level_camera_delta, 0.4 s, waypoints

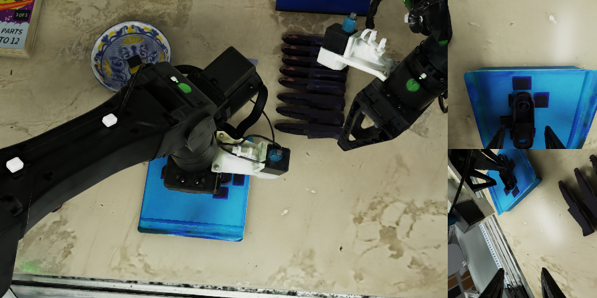R 135 721 251, -56 76 -33, 51 63 58, 39. L -60 801 229, 6 100 -1, -13 0 -99, 40. Camera 860, -4 95 31, 100 4 0

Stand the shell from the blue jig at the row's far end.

R500500500500500500499 L504521501501500499501
